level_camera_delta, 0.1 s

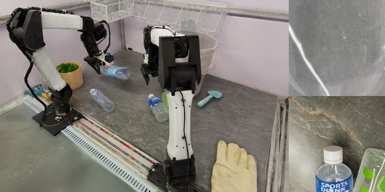R 41 439 651, -1 98 18, 95 -4 30, 59. L -231 451 778, 21 98 -5, -55 7 -84, 29. Camera 577, 0 63 78, 100 0 0

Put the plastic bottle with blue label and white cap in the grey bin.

R502506484491498499499 L500500500500500500471
